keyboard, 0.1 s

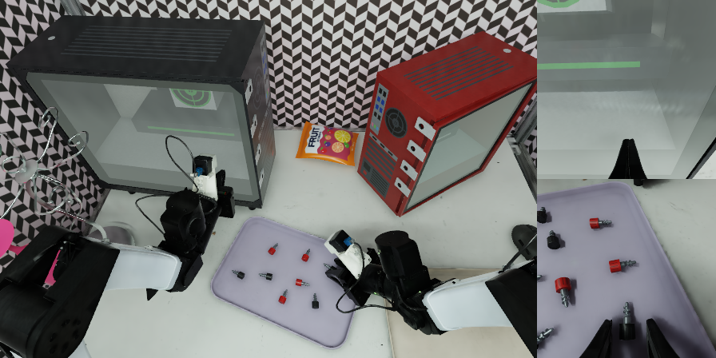R 92 708 308, -62 61 49, 63 1 78, 30. L -147 574 475, 21 12 97, 98 0 -21, 0. Camera 725, -6 78 62, 100 8 0

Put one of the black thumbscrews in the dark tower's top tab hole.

R> x8
